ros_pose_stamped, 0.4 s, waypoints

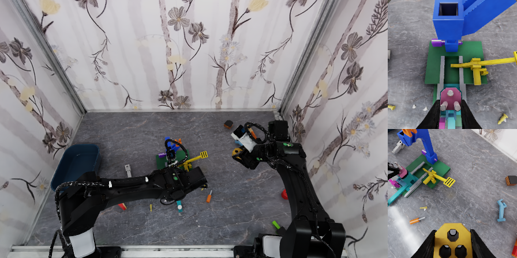R 315 -234 218, 45 54 -71, 77 -64 0, 39. L 282 19 116, 70 16 -70, 22 -97 0, 23. Camera -128 -65 903, 64 0 -77, 0 -100 0
right_pose: {position: {x: 0.3146, y: -0.2341, z: 0.2181}, orientation: {x: -0.836, y: -0.394, z: -0.345, w: 0.160}}
right_gripper: {position: 0.0389}
left_pose: {position: {x: 0.2823, y: 0.0194, z: 0.1161}, orientation: {x: -0.916, y: -0.103, z: -0.386, w: 0.045}}
left_gripper: {position: 0.0225}

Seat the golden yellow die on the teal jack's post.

right_gripper: {position: 0.0000}
left_pose: {position: {x: 0.2806, y: 0.0202, z: 0.1108}, orientation: {x: -0.916, y: -0.104, z: -0.384, w: 0.046}}
left_gripper: {position: 0.0000}
